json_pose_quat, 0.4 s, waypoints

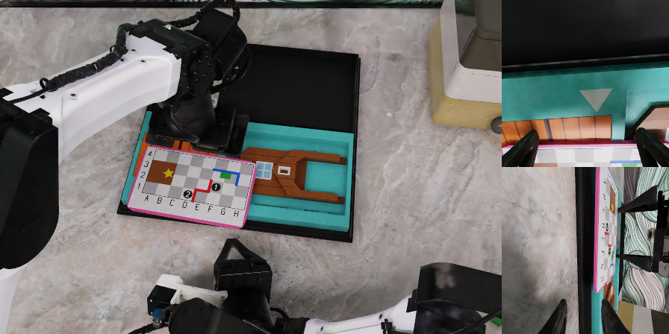R 230 22 45, 87 20 -46, 48 -6 88, 32. L 406 73 47, 14 -3 -99, -18 -98 0, 92. Camera -24 -11 731, 50 1 -87, 1 -100 -1
{"right": {"position": [0.230, 0.022, 0.045], "rotation": [0.291, 0.586, 0.620, 0.433], "gripper": 0.032}, "left": {"position": [0.406, 0.073, 0.047], "rotation": [0.006, 0.993, -0.090, 0.072], "gripper": 0.092}}

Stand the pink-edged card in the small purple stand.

{"right": {"position": [0.232, 0.024, 0.043], "rotation": [0.294, 0.589, 0.614, 0.436], "gripper": 0.033}, "left": {"position": [0.391, 0.077, 0.046], "rotation": [0.004, 0.995, -0.087, 0.046]}}
